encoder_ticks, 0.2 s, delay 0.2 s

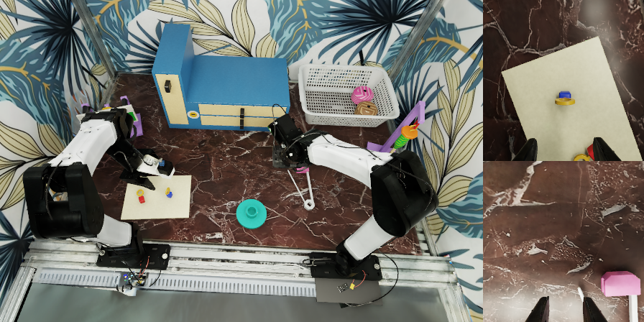R joints 36 91 58 -35 15 29, 311 -135 74, 43 0 -90, 6 -100 3, 26. L joints 7 80 56 -74 23 113, 199 263 101, -9 -39 -92, -97 25 -1, 43. Camera -173 6 848, 52 0 -86, 4 -100 2
2456,3085,2710,1648,2222,2380,26,2122,2956,2687,1209,2307,3329,43

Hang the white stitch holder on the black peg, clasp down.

2364,3036,2716,1451,2105,2306,25,2122,2956,2687,1209,2306,3329,43
